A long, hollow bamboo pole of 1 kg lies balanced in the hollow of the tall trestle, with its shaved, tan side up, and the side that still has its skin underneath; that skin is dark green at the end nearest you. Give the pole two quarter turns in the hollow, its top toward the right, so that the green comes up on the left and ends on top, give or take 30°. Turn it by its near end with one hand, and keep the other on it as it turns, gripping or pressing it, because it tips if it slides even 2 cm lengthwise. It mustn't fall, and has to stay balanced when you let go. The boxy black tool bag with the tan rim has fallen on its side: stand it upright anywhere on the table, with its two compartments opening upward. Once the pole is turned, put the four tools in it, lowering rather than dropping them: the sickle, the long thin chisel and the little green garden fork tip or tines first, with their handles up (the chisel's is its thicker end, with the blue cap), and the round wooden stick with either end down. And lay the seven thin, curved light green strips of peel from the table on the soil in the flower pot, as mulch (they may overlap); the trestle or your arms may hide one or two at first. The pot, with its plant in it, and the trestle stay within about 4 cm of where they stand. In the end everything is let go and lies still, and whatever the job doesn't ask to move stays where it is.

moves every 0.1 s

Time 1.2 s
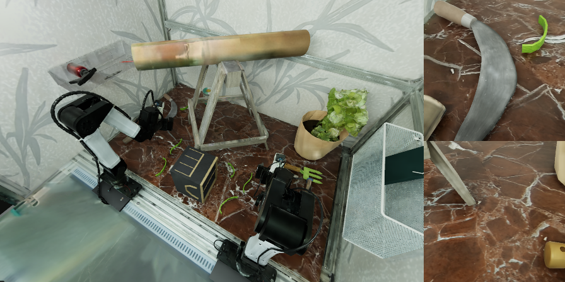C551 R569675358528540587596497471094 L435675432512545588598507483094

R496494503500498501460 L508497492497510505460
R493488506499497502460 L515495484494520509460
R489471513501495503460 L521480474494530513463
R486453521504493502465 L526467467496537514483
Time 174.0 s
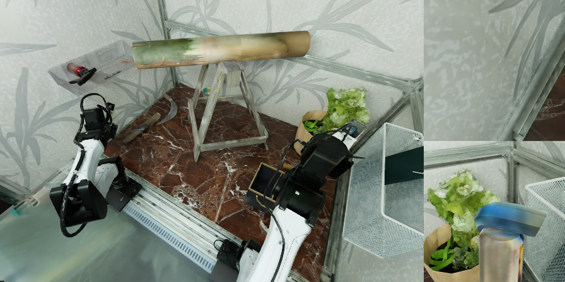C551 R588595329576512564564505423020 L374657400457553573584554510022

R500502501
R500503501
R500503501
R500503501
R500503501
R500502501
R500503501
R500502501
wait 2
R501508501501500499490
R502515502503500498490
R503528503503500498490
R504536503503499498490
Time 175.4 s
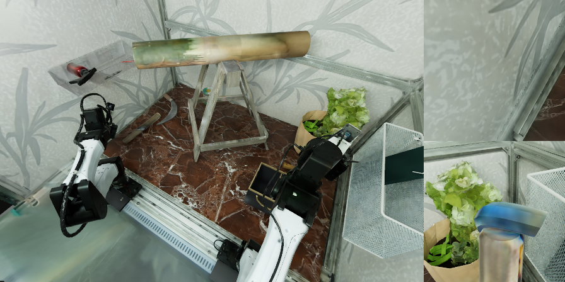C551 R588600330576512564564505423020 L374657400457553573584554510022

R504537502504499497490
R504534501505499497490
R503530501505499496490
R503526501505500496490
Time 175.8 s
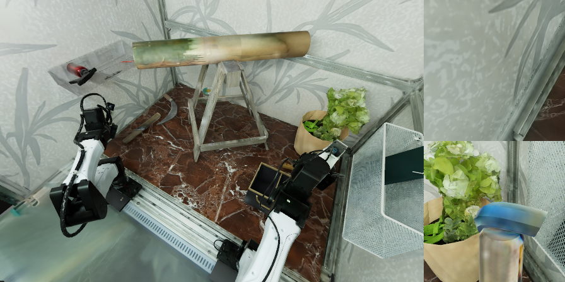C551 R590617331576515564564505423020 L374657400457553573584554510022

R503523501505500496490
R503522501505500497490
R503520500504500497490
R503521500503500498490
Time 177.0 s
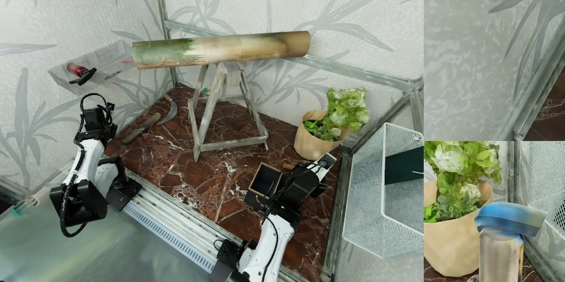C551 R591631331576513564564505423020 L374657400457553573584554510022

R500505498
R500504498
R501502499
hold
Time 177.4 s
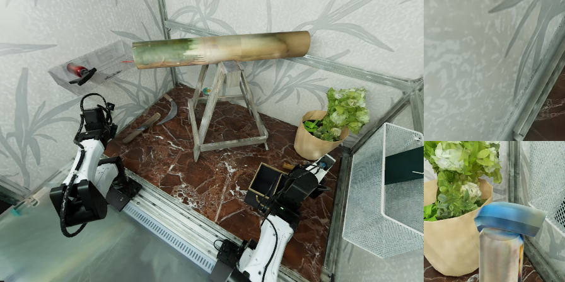C551 R591632331575513564564505424020 L374657400457553573584554510022

hold
R501501499500500500520
R501501499500500500520
R500501499499500500517
R498505501
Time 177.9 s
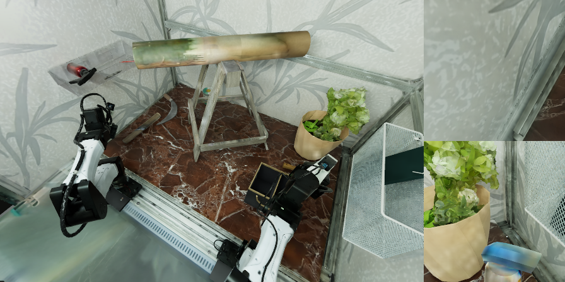C551 R592630331576510564563506423038 L374657400457553573584554510022

R498506501498499502500
R498506501
R498506501
R499506500
R499505500
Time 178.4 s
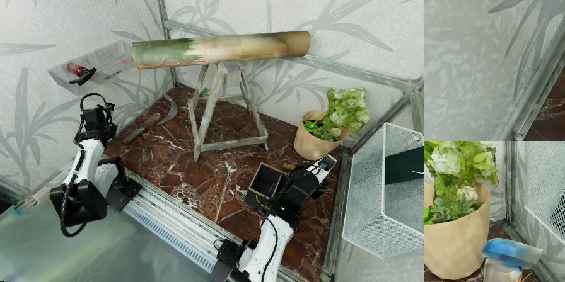C551 R592631331576512564563505423038 L374657400457553573584554510022

R499503500
hold
hold
hold
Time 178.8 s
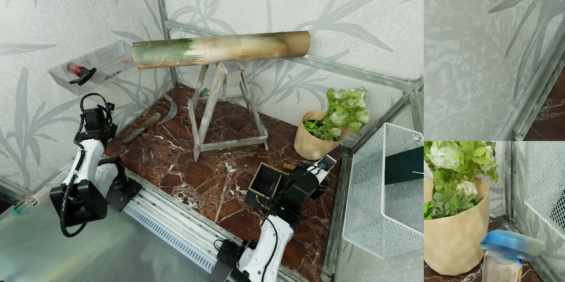C551 R591632330576513563563505423038 L374657400457553573584554510022

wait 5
R494502494498501501500
R488504488497502503500
R482504484496502503500
R482506481496504503500
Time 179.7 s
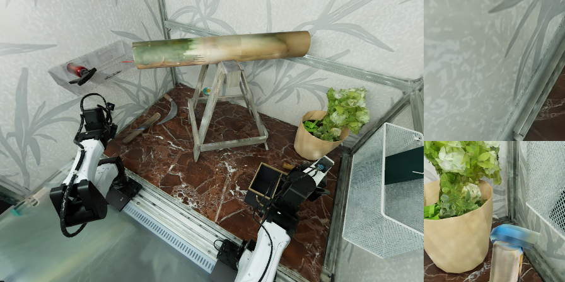C551 R587629328576512564564505424038 L374657400457553573584554510022

R479511479495506503500
R476513477494508504500
R472512493490506501500
R473511508486505498500
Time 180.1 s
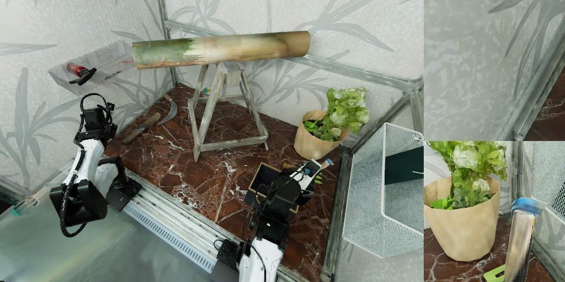C551 R575629326574513566566503425038 L374657400457553573584554510022

R478519525471495493500
R485520533459486489500
R495516530455480487500
R496516529454475488500
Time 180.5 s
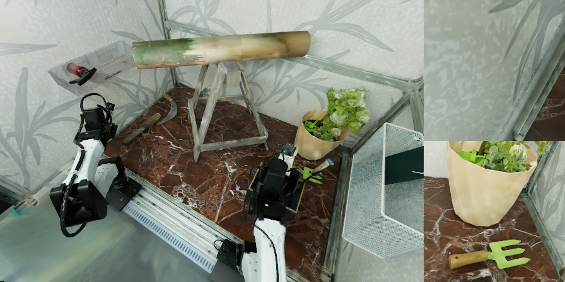C551 R570635335568530567573476436038 L374657400457553573584554510022

R499522525454472490500
R500525522455470492500
R502525519458470495500
R502525518461470497500
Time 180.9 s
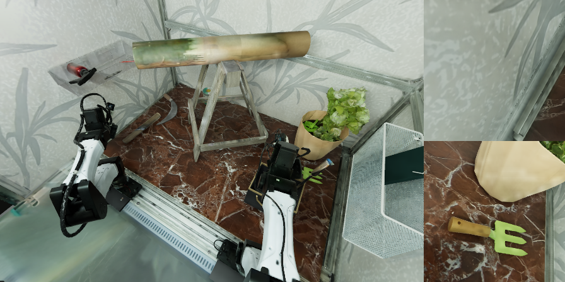C551 R572642343556554563581449472038 L374657400457553573584554510022

R503523517465472497500
R504523516467473498500
R505523516469474497500
R506522516470475497500
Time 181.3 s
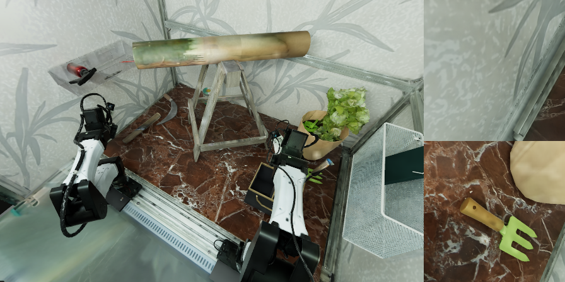C551 R576649350542574552582444514038 L374657400457553573584554510022

R506522515469475496500
R507523514469474496500
R507522511467473497500
R507523508466471497500
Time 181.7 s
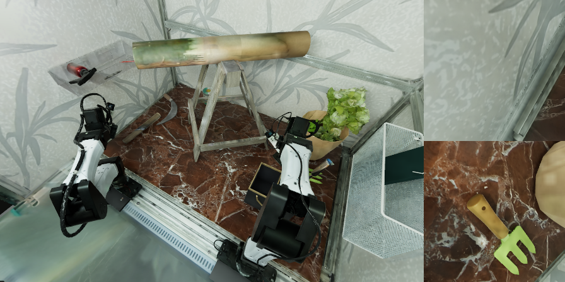C551 R579654357535585539571449548038 L374657400457553573584554510022

R507523506464468498500
R507525503462465499500
R510529502462464500500
R511533501464465501500
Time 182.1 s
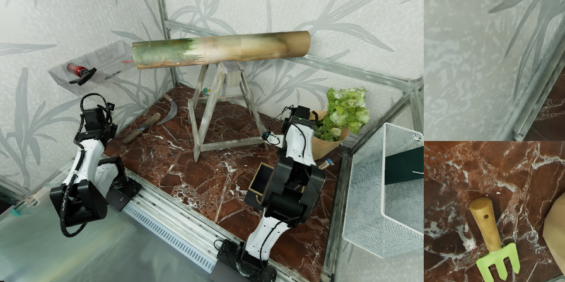C551 R582659364529593524553463577038 L374657400457553573584554510022

R512535499473476502500
R512536499482486502500
R508526495488493501500
R504515494492496501500
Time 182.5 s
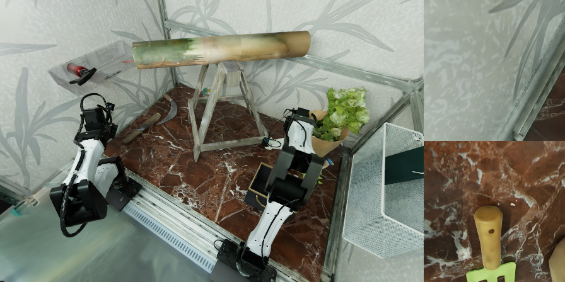C551 R585668366525596512537479590038 L374657400457553573584554510022

R502507495494497500500
R502505496495498500500
R502505495495498500500
R502505495495499501500
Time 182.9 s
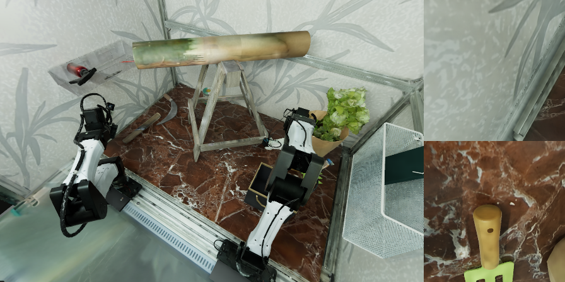C551 R586668366526596512536479591038 L374657400457553573584554510022

R501506495495499501500
R500506495496500501500
R499505495
R499502496
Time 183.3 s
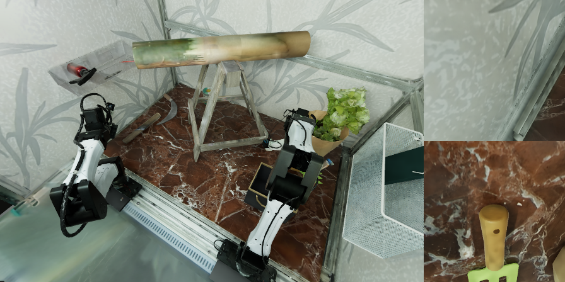C551 R586670366525596509535482592038 L374657400457553573584554510022

R500501498
hold
hold
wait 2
R503509504502499500512
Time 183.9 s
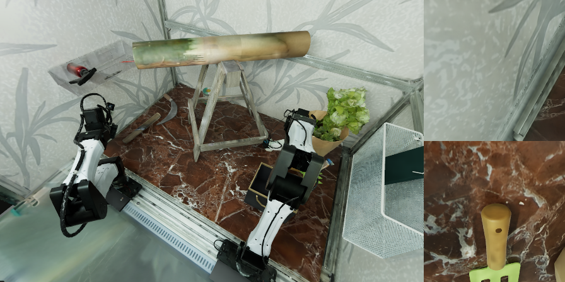C551 R586670365525596508536483592041 L374657400457553573584554510022

R506517508503498499512
R509528510503498499507
R511535513503498499500
R511536512503498499500
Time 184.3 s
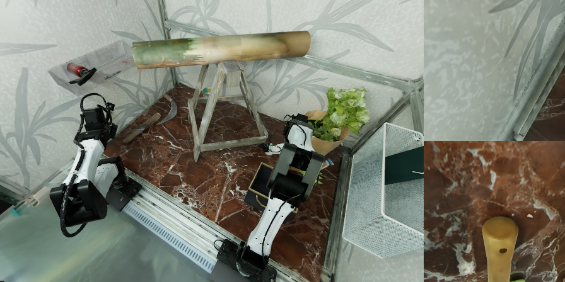C551 R588678366525596508535484592050 L374657400457553573584554510022

R510534510503499499500
R508527509503499499500
R507523508503499500500
R505519506502500500500
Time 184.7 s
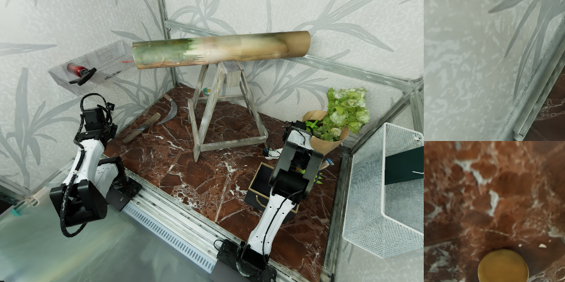C551 R591687366526596507534484593050 L374657400457553573584554510022

R503516503501500501500
R501511503
R500507503
R499504503
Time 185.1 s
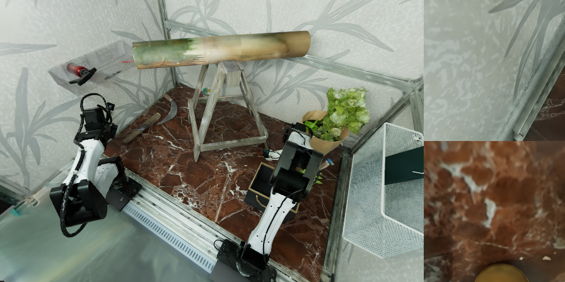C551 R592689366526596507535484592050 L374657400457553573584554510022

R499504503
R499504502
R499504502
R499503502
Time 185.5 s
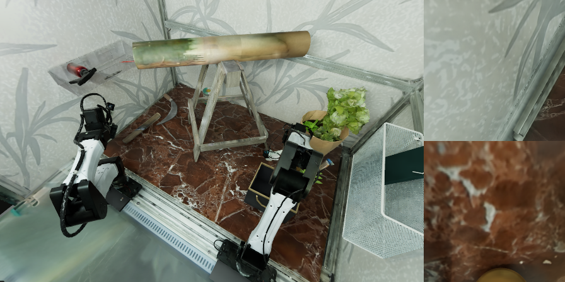C551 R592690367526596508535484592050 L374657400457553573584554510022

R499501502
hold
hold
hold
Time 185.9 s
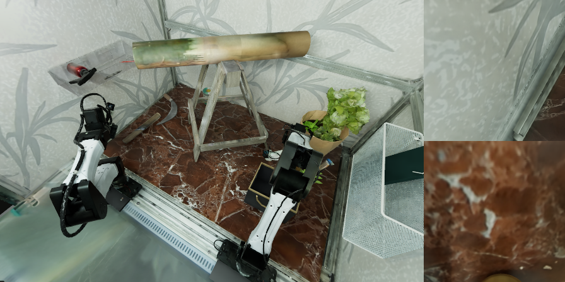C551 R591691367525597508534483592050 L374657400457553573584554510022

R500499500500500500460
R500499500500500500460
R500499500500500500468
R500499500500500500475
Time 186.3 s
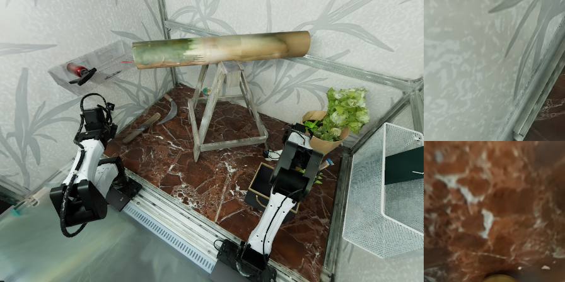C551 R591691367525597508534483592025 L374657400457553573584554510022

R500499500500500500475
R500499500500500500475
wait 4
R498489497499500501490 L508504505495502497536
R495478493497499502490 L515507511490505495536
